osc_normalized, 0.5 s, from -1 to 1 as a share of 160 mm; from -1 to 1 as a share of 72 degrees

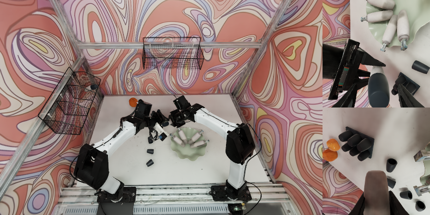R 380 4 143, 29 46 -84, -77 -41 -49, 32. L 336 45 192, 33 -71 -63, -28 56 -78, 62. Camera -119 65 896, 63 0 -78, -1 -100 -1

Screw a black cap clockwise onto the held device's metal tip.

[0.000, 0.000, 0.000, 0.000, 0.000, 0.000, 1.00, -0.001, -0.002, 0.000, 0.002, -0.002, 0.003, -0.30]
